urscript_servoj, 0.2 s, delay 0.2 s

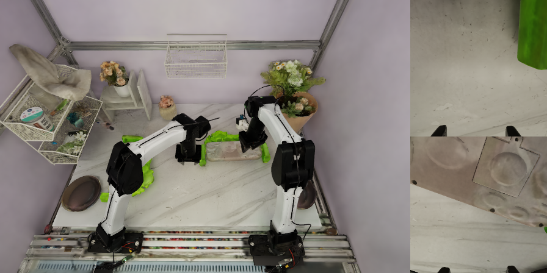R joints 10 115 106 -85 -6 -14, 355 -218 139, -11 9 -99, 40 -91 -13, 43. L joints -42 123 110 -80 0 -41, 301 36 105, -5 3 -100, 0 -100 -3, 44. Camera -139 -46 894, 59 2 -81, 2 -100 -1
servoj([0.1723, 2.0045, 1.8465, -1.4887, -0.1069, -0.2508]) # right
rq_move(134) # right
servoj([-0.7306, 2.1462, 1.9283, -1.3920, -0.0041, -0.7146]) # left
rq_move(133) # left

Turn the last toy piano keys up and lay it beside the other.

servoj([-0.0433, 2.1496, 1.8998, -1.4789, 0.0219, -0.1343]) # right
rq_move(133) # right
servoj([-0.7595, 2.4107, 2.3390, -1.4534, -0.0239, -0.8248]) # left
